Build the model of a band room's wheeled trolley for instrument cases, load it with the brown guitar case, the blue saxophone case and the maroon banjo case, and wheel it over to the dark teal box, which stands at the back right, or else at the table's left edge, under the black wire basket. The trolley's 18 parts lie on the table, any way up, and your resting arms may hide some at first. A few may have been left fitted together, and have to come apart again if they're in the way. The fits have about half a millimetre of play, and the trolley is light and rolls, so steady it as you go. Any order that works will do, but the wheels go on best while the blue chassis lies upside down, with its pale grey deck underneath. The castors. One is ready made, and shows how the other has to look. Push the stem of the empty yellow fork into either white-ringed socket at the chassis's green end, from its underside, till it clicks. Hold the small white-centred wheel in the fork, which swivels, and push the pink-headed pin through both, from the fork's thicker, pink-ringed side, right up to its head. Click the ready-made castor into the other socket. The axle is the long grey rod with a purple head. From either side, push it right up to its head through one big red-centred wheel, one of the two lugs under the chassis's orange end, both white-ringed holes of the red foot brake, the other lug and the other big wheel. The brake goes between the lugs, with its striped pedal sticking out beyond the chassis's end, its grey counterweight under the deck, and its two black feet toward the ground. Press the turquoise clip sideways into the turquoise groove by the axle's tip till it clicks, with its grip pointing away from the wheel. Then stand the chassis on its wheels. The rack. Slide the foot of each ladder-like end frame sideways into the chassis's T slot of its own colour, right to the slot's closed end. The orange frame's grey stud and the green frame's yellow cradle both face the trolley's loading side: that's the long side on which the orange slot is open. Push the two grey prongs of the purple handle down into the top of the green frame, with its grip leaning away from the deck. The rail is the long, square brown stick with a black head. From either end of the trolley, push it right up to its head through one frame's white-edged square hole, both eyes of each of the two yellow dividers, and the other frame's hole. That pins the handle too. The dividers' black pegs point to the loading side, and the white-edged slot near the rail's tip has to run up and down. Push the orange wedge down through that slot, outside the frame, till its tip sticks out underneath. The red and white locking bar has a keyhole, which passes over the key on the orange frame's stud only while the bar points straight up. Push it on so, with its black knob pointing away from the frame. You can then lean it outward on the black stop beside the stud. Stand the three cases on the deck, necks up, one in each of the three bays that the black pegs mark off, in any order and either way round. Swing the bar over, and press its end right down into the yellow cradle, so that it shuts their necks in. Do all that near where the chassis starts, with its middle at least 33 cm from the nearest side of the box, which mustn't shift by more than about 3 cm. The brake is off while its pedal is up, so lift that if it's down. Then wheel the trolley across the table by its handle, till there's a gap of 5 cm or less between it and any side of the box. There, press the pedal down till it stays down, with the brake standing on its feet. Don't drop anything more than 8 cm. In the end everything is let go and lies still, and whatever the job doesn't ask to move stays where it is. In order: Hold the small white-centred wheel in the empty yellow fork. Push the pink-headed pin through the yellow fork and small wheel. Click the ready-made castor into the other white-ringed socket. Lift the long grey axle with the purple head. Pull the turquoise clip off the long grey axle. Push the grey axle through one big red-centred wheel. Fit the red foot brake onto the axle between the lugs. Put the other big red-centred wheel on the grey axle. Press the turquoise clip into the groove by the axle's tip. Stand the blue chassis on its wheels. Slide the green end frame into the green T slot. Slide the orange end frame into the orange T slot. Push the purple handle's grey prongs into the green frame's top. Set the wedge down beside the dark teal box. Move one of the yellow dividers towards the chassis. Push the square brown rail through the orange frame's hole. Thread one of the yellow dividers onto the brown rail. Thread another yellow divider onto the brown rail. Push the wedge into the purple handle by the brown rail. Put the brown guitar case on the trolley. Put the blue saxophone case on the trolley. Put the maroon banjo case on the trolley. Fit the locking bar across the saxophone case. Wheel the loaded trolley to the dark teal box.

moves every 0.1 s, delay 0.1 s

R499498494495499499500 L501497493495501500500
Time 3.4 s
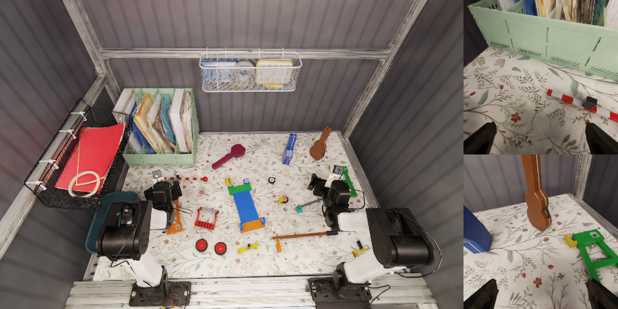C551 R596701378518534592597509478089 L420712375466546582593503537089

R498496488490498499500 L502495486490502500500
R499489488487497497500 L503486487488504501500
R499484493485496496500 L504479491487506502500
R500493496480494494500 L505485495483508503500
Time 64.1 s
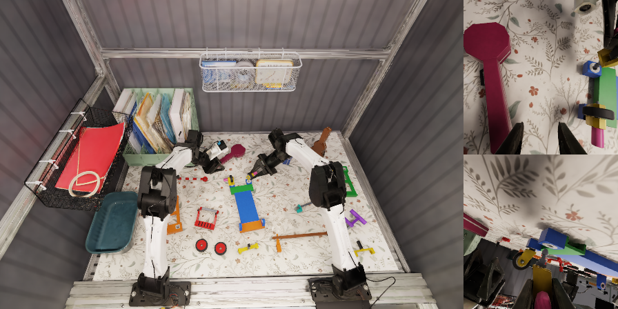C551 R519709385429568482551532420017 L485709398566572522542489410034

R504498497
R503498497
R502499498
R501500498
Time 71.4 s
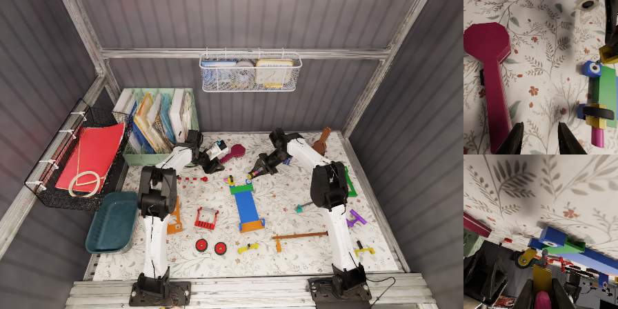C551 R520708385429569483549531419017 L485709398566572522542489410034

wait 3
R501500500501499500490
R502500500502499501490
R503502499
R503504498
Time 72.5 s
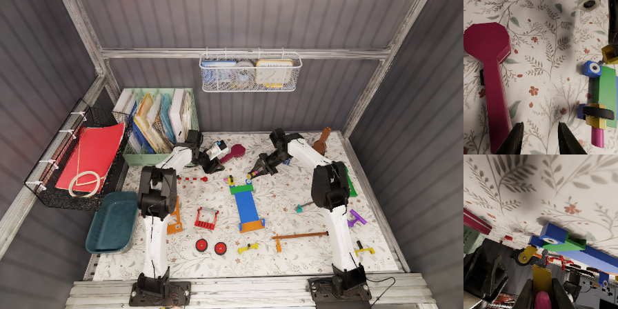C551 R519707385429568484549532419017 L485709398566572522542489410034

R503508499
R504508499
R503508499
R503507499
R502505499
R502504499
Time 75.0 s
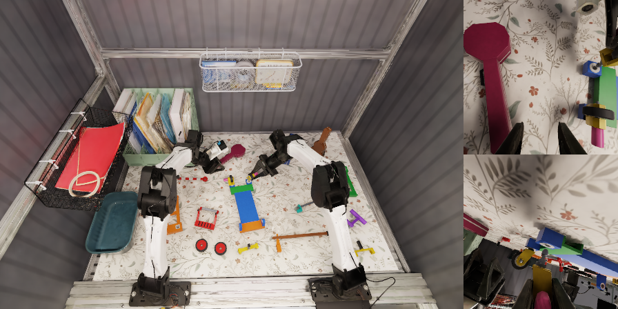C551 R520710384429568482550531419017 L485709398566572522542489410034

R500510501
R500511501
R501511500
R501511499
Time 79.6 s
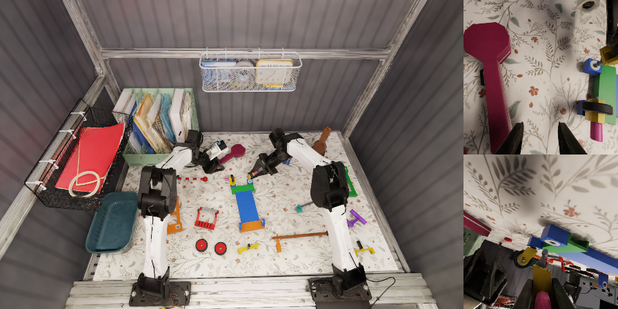C551 R519707385429569484549531419017 L485709398566572522542489410034

hold
R500503499
R500503499
R500503499
R500503499
R501503499
R501503499
R501502500
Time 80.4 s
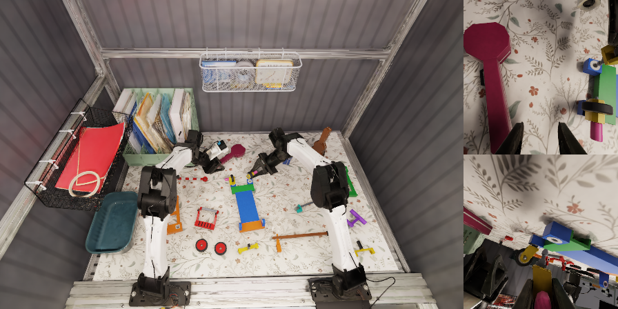C551 R519707385429569484549532419017 L485709398566572522542489410034

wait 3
R503501502501500501490
R504501503502501501490
R507502501
R509501500501502501490
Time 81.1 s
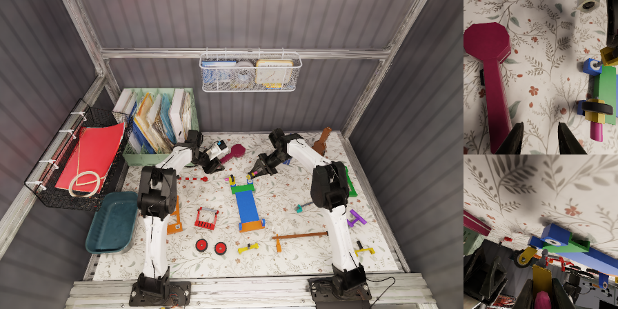C551 R519709384429569483549531419017 L485709398566572522542489410034

R508497501
R506496503
R505497504
R504498503
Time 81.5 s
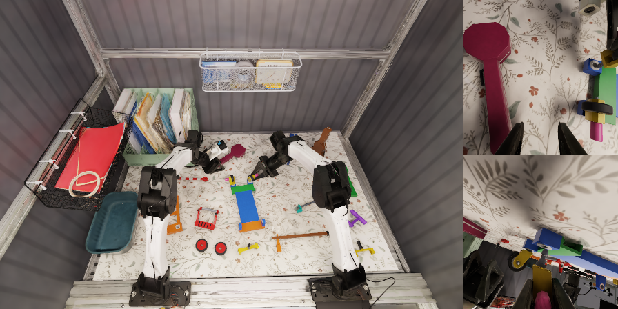C551 R520710383429569484549531418017 L485709398566572522542489410034

R503497503
R503496503
R503496503
R504497502
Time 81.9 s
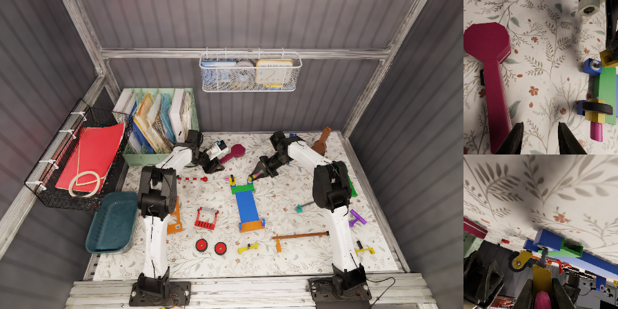C551 R520710383429569484549531419017 L485709398566572522542489410034

R503497502
R502497501
R500497501
hold
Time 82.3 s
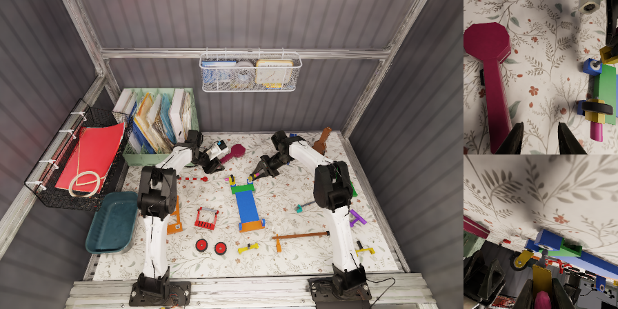C551 R521710384429569485548532418017 L485709398566572522542489410034

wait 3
R500500500
R500501500
R501502501
R502504502499500500490
R501505502
R501507502
R500508502
R500510502
R500511502
R500513501
R500513501
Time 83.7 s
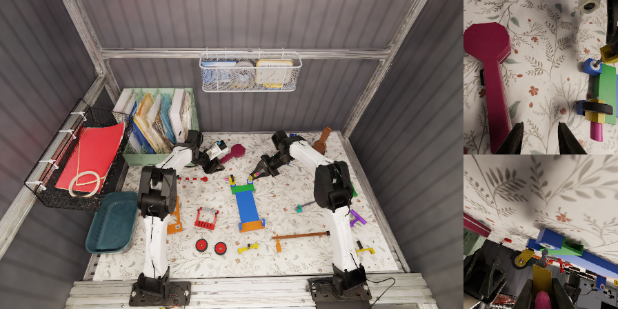C551 R521709384428568486548533419017 L485709398566572522542489410034

R500513500
R501513499
R501513499
R501513498
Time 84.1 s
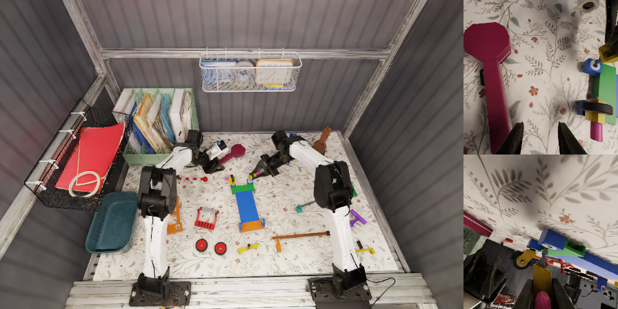C551 R521709385428568486548534419017 L485709398566572522542489410034

R501513499
R501512499
R501512499
R501511499
R500508499
R501505500
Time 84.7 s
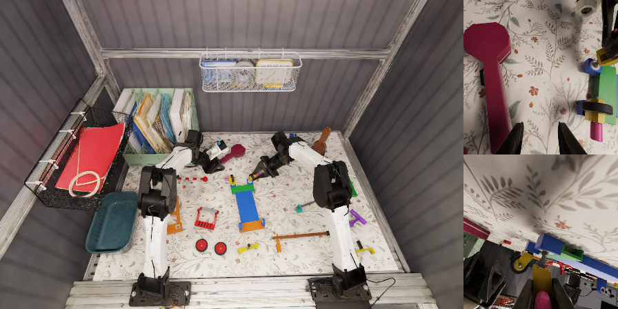C551 R521712384428568485548532418017 L485709398566572522542489410034

R501503501
R501502501
R501501500
hold
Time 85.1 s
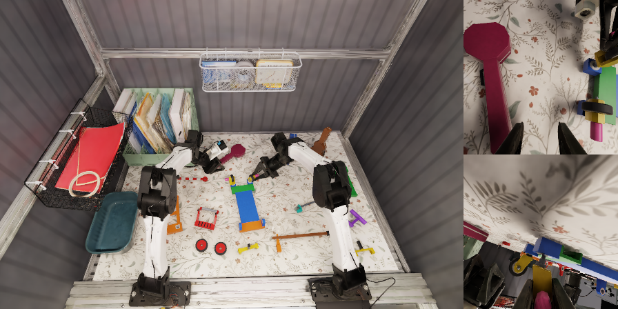C551 R521713384428568484548532418017 L485709398566572522542489410034

hold
R500502502
R500504503501501500490
R500507502
R499510501
R499509501500501499490
R499505502
R499503501
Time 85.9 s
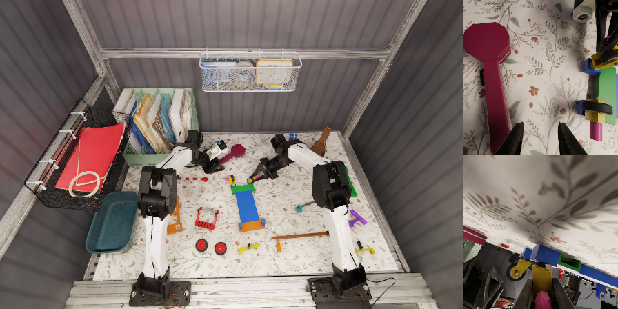C551 R521715384428568485548533418017 L485709398566572522542489410034

R499502501
R499502500
R499503500
R500502501
R500502501
R501503501
R500502501
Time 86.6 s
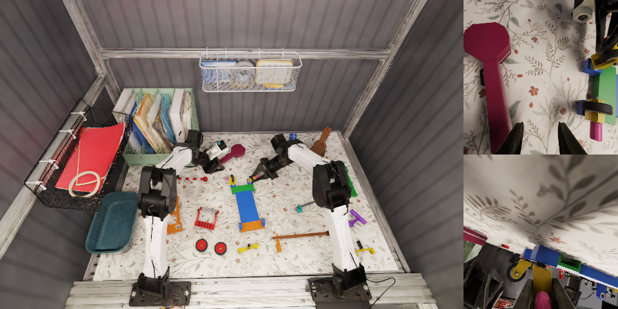C551 R521715384428568485547532418017 L485709398566572522542489410034

R501502501
R500502501
R501502501
R500502501
R500502501500500500524
R500501500500499500524
R500501500500499500520
